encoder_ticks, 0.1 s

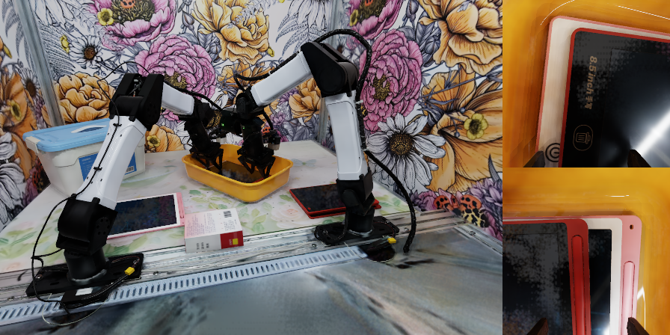R joints 38 107 75 -57 16 95, 292 -127 53, 20 -20 -96, -83 -56 -6, 58. L joints -30 137 114 -47 11 14, 451 6 30, 19 -32 -93, -74 -67 8, 59. Camera -489 86 411, 90 -22 -39, -23 -97 0
2484,3261,2902,1405,2227,3128,58,1710,3602,3340,1513,2171,2212,59

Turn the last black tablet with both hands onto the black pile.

2481,3264,2850,1520,2229,3108,59,1708,3588,3291,1613,2176,2201,59
